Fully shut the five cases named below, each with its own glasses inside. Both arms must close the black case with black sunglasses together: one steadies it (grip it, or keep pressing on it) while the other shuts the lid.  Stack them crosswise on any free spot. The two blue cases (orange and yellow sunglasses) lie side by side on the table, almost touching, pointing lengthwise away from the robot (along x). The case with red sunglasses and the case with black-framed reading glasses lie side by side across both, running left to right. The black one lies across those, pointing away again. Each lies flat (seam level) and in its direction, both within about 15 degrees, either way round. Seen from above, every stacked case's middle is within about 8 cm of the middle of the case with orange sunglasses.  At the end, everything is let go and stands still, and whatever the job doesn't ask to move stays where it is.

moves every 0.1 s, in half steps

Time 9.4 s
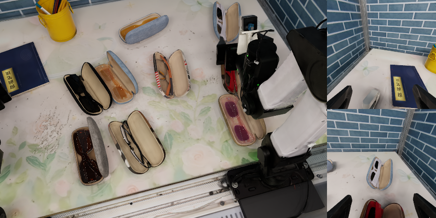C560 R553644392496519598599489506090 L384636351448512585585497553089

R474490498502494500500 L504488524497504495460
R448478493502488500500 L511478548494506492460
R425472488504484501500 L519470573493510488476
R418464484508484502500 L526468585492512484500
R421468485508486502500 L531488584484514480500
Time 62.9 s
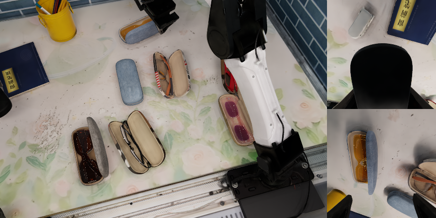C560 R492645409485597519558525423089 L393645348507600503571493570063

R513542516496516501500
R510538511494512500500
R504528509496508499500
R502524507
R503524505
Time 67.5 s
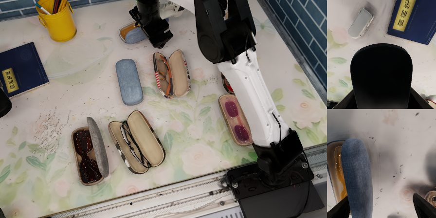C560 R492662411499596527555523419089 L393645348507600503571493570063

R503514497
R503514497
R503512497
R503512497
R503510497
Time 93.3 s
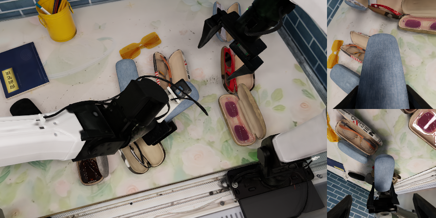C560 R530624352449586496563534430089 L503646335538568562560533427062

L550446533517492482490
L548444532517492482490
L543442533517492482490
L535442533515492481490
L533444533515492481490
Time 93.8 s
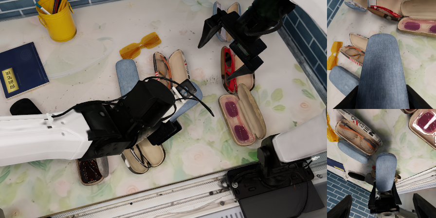C560 R530624352449586496563534430089 L505646335538568563560534428062

L531446532515494481490
L531444532515494481490
L530450528515494483490
L523460522512496486490
L515476514509498490490
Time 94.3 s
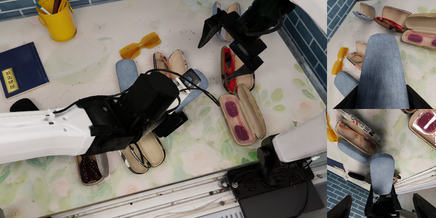C560 R530624352449586496563534430089 L509640339540562568564534431062

L507490506503500495490
L504498501
hold
hold
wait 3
R490510500500498500491
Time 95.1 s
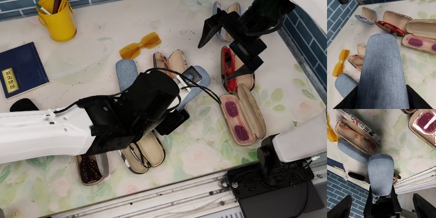C560 R530624352449586496563534430087 L510638339541560569565534432062

R482522498500498502492
R470542495498498501495
R459554492
R455552497
R460544502505500503500
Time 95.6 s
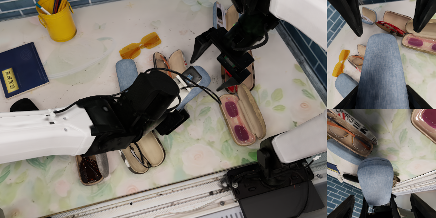C560 R525634350450586492565531430081 L510638339541560569565534432062

R467534510507502504500
R477520511505502503500
R479516509505500503500
R482516506
R482522500
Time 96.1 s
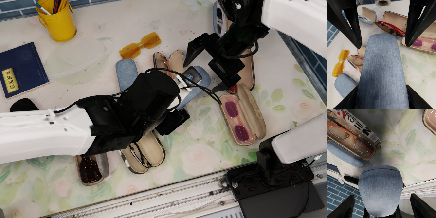C560 R521638351448585494563534430081 L510638339541560568565534432062

R482520500
R483518502
R485518502
R485522501
R488520499
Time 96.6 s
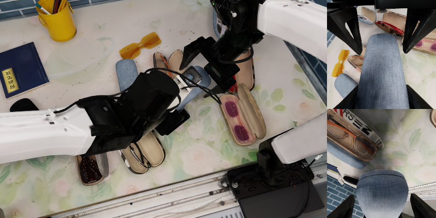C560 R519641350448585495563535431081 L510638339541560568565534431062

R492516500
R494510500
R494510499
R496510499
R496510499
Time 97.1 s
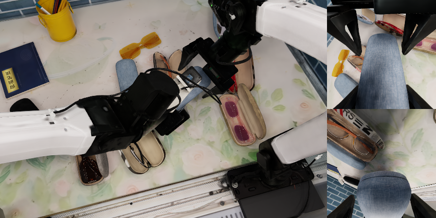C560 R518641351447585495563535431081 L510639339541560568565534431062

R499508498
R499506498
hold
hold
hold
hold
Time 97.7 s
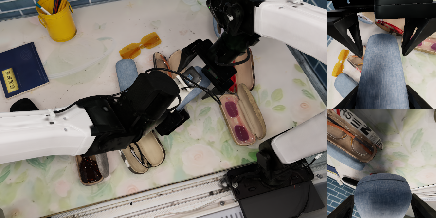C560 R518642350448585494564534431081 L510639339541561568565534431062

R500500500500500500465
R500500500500500500465
R500500500500500500481
R500500500500500500485
R500500500500500500484
R500500500500500500484
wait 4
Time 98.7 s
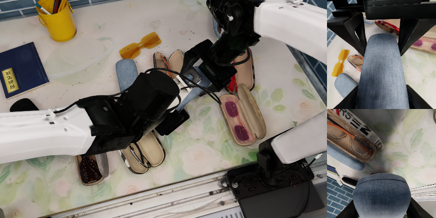C560 R518642350448585494564534431062 L510639339541560568565534432062

L500500500500500500518
L500500500500500500518
L500500500500500500514
hold
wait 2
L497500497506504493500
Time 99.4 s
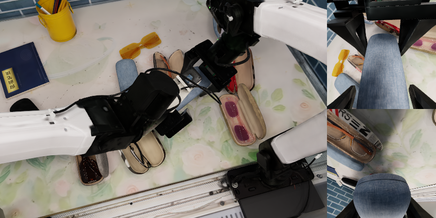C560 R518643350449586494564534431062 L510639339541560568565534432078

L493500494512506486500
L490496489520512478500
L494474490531516468500
L506452500529514468500
L509440504531514465500
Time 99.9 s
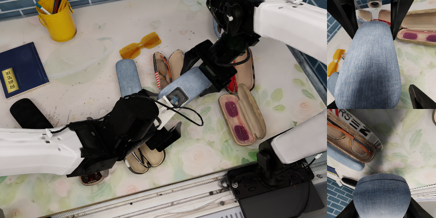C560 R518643350449586494564534431062 L506645335550552569562533429078

L508438508532514461500
L501448502531512466500
L500450500531514466500
L504446499534516463500
L502454500531514466500
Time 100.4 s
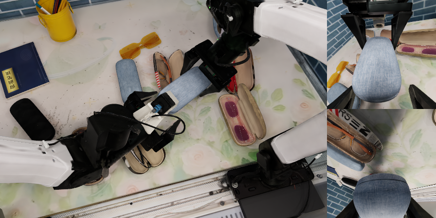C560 R518643350449586494564534431062 L505642334563532571563532429078

L503464503522510477500
L507466504516506483500
L507466506511504488500
L503480505508502494500
L499492504
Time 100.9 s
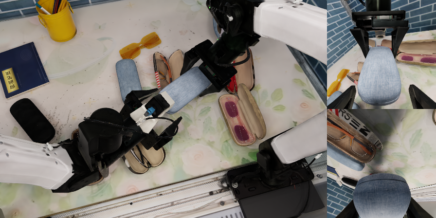C560 R518643350448586494564534431062 L505638333567522571563532430078

L499494504
L499498504
hold
L500504502
hold
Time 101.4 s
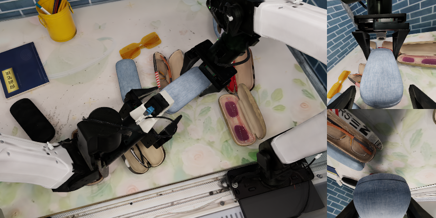C560 R518643350448585494564534431062 L505637334568520571563533430078

hold
hold
L500504502
L499506504
L497504503
L500502502
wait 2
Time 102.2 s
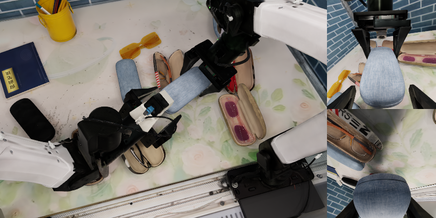C560 R518643350448585494564534431062 L505638334568521571563533430078

hold
L500496498
L500496498
L500496498
L500496498
L500496498
L500496498
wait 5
L500496500
L500496500
hold
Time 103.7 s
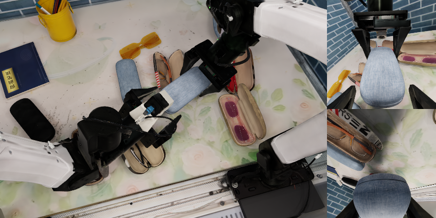C560 R518643350448585494564534431062 L505638334568521571563533430078

hold
hold
L500498502500500500468
L500498502500500500468
L500498500500500500482
L502498500500500498487
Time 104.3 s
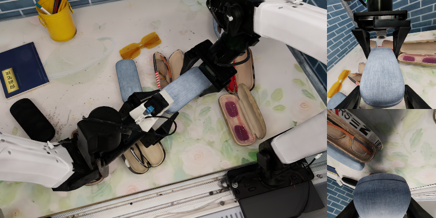C560 R518643350448585494564534431062 L505638334568521571563533430060

L502498500500500498487
L500498502500500498487
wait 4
R500500500500500500514
R500500500500500500510
R500500500500500500508
hold
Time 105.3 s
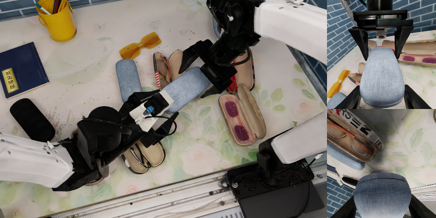C560 R518642350448585494564534431072 L505638334568521570563533430060

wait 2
R500494498
R500488494
R500484492
R500482490
R500488490
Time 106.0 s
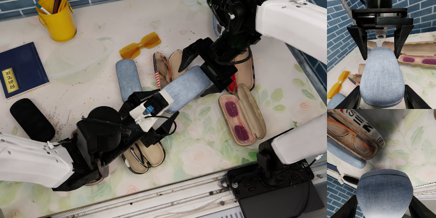C560 R518640350447585495564535431072 L505637334568520570563533430060

R502496492 L500504500
R501500494
R501500494 L500504500
R501500496
R501500496
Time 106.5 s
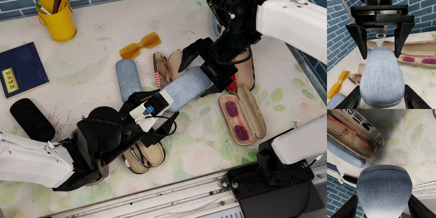C560 R518640349448585494564535431072 L505637334568520570563533430060

hold
hold
hold
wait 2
R502498500
R504496499
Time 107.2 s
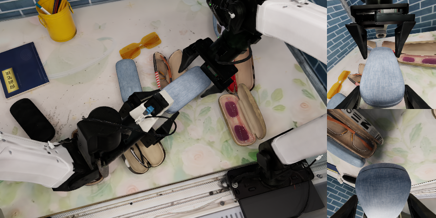C560 R518640349448585494564534431072 L505637334568520570563533430060

R504498499
hold
hold
hold
R502500500502500500474
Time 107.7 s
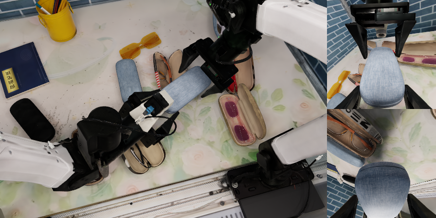C560 R518639349448585494564534431067 L505637334568520570563533430060

R502500500502500500474
R501500502500500500485
R501500502500500500485
R500500500500500500485
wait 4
L500502500496500499490
L500504500495498497490
L500504500492498492490
L498506500488496489490
L498508500483496484490
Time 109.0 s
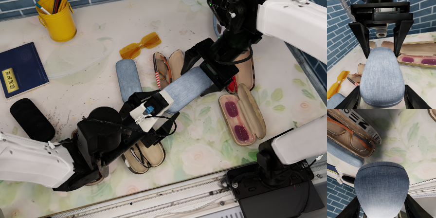C560 R518639348449586493564532430062 L506638334569520570563531429060

L500500500500500500490
R497498505 L500500500500500500490
R495498505
R495498505
R495498505 L498498501501498502490
R497498505 L495498503503498505490
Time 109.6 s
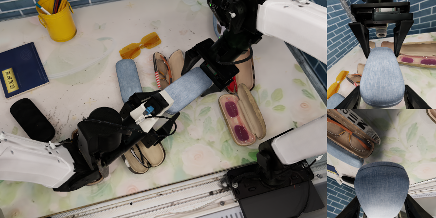C560 R518639348449586493564532430062 L506638334569520570563531429060

R497498503 L495498503504498507490
L496500501506500510490
L498502501509502513490
L498504501511502515490
L496506501514504518490
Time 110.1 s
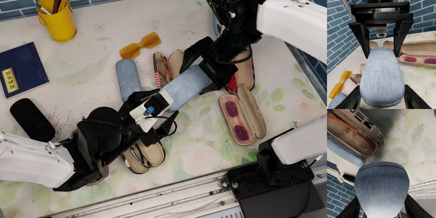C560 R517639349447585495564536432062 L505637335567519572564535431060

R503502495 L496506499517506523490
R504504493495502497490 L499510498520508526490
R506504491495504495490 L500500500500500500490
R509506490493504494490 L500500500500500500490
R511506490493504494490
